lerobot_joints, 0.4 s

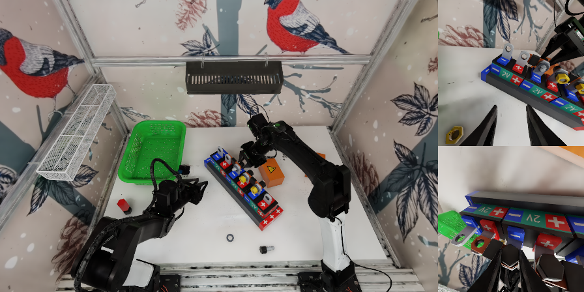R joints 28 123 119 -67 -20 83, 406 -34 149, 9 43 -90, -79 -52 -33, 24. L joints -17 81 20 43 21 -12, 339 138 122, 75 -59 -30, -51 -80 31, 42. Camera -111 72 887, 64 -1 -77, -2 -100 0
{"right_j1.pos": 27.9, "right_j2.pos": 123.4, "right_j3.pos": 118.6, "right_j4.pos": -67.1, "right_j5.pos": -20.3, "right_j6.pos": 83.4, "right_grip.pos": 26, "left_j1.pos": -16.7, "left_j2.pos": 80.9, "left_j3.pos": 20.3, "left_j4.pos": 43.2, "left_j5.pos": 20.6, "left_j6.pos": -12.0, "left_grip.pos": 46}

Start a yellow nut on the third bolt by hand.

{"right_j1.pos": 27.8, "right_j2.pos": 123.8, "right_j3.pos": 118.8, "right_j4.pos": -67.3, "right_j5.pos": -21.3, "right_j6.pos": 83.0, "right_grip.pos": 0, "left_j1.pos": -9.4, "left_j2.pos": 71.2, "left_j3.pos": 17.3, "left_j4.pos": 25.1, "left_j5.pos": 16.6, "left_j6.pos": -0.3, "left_grip.pos": 46}
